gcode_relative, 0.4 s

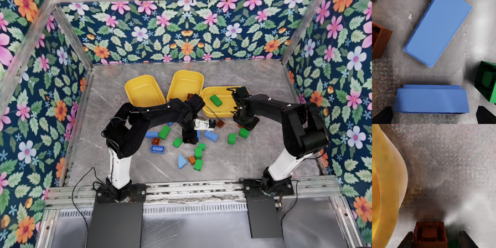R 298 -255 30, 18 -18 -97, -70 -72 0, 45. L 256 -9 33, 0 -27 -96, -100 4 -1, 87. Camera -156 36 896, 48 -1 -88, -4 -100 -1

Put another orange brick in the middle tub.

T1 G91 G1 X-0.2 Y0.4 Z-0.2 A0.0 B0.0 C0.0 S45.0
T2 G91 G1 X0.0 Y-0.7 Z-5.3 A0.9 B0.5 C-0.3 S87.6
